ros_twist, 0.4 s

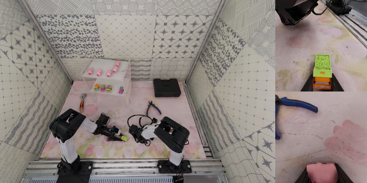R 246 -193 15, 61 -48 -63, -61 -79 2, 43. L 180 39 12, -25 -88 -41, -96 28 -1, 29. Camera -119 -69 903, 63 -1 -77, -1 -100 1

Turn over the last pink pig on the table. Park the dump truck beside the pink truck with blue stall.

right_twist: {linear: {x: -0.001, y: 0.000, z: 0.009}, angular: {x: 0.00, y: 0.00, z: 0.01}}
right_gripper: {position: 0.033}
left_twist: {linear: {x: -0.002, y: 0.001, z: 0.010}, angular: {x: -0.01, y: 0.00, z: 0.00}}
left_gripper: {position: 0.018}
